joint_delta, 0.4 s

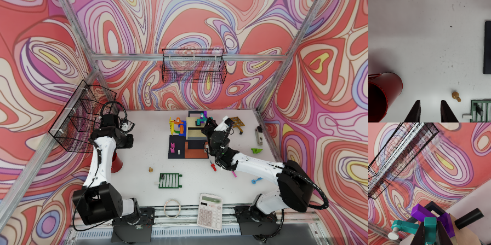R joints 45 86 50 37 45 44, 386 -88 293, 100 -1 0, 0 -70 -71, 12. L joints 12 79 74 -62 7 11, 309 347 201, 41 -5 -91, 0 -100 5, 22. Camera -123 65 890, 64 -2 -77, -2 -100 1

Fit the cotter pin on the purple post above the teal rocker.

R507513500516510495488 L500500500500500500501
